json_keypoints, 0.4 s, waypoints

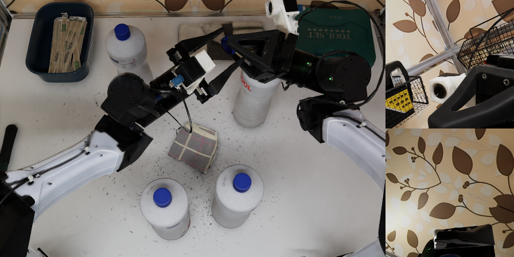R 367 -64 364, 20 94 28, 34 20 -92, 30. L 361 -55 363, 49 -82 29, -72 -57 -40, 52. Camera -1 -2 854, 40 1 -92, 0 -100 -1
{"right": {"points": [343.4, -177.3, 330.8, 358.5, -69.3, 387.0, 375.7, -59.4, 340.7]}, "left": {"points": [301.6, 43.4, 328.0, 334.8, -75.7, 348.2, 386.2, -34.7, 377.2]}}

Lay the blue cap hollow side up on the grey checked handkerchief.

{"right": {"points": [343.3, -177.2, 330.6, 361.3, -67.6, 378.9, 372.6, -61.1, 348.5]}, "left": {"points": [302.2, 43.9, 328.4, 350.1, -63.7, 356.7, 373.9, -44.4, 370.1]}}
